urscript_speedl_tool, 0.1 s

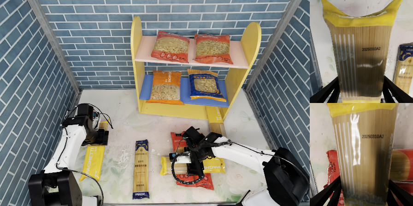R 152 835 311, -25 97 -2, -2 1 100, 79. L -275 755 397, -1 97 24, 100 0 2, 80. Camera 882, 0 77 64, 100 1 0

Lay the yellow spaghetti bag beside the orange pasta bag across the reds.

speedl(in_tool([0.000, 0.001, -0.005, 0.00, 0.00, 0.00]), a=5) # right
rq_move(68) # right
speedl(in_tool([0.000, 0.000, 0.000, 0.00, 0.00, 0.00]), a=5) # left
rq_move(65) # left
